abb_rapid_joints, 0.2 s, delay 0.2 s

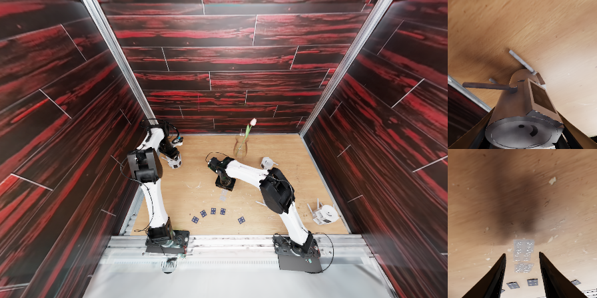R joints 52 129 102 -63 0 68, 264 38 30, -1 0 -100, -29 -96 0, 51. L joints 12 132 117 -75 1 41, 435 396 80, 1 0 -100, -48 -88 -1, 72. Camera -58 26 795, 63 4 -78, 5 -100 -1
T_ROB_R: MoveAbsJ [51.6,129.3,102.3,-62.8,-0.4,68.5], vmax, fine, tool0;
T_ROB_R: g_MoveTo 51.2;
T_ROB_L: MoveAbsJ [11.8,131.5,116.7,-75.1,0.7,40.6], vmax, fine, tool0;
T_ROB_L: g_MoveTo 71.7;

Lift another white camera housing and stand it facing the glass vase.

T_ROB_R: MoveAbsJ [51.6,129.9,99.8,-60.2,-0.4,68.8], vmax, fine, tool0;
T_ROB_R: g_MoveTo 51.4;
T_ROB_L: MoveAbsJ [11.8,131.5,116.8,-75.8,0.6,73.9], vmax, fine, tool0;
T_ROB_L: g_MoveTo 31.0;
